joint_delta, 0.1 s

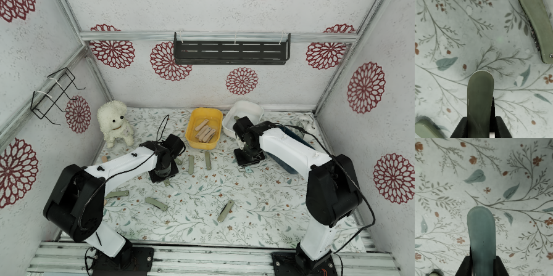R joints 28 105 84 -63 3 12, 336 -128 101, 18 2 -98, 28 -96 3, 22. L joints -27 93 60 -50 -17 -54, 290 202 65, 24 17 -96, 47 -88 -3, 24. Camera -102 6 792, 63 3 -77, 3 -100 -1

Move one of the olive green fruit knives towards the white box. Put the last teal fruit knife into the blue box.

R445507552488474454478 L430547569475470400489
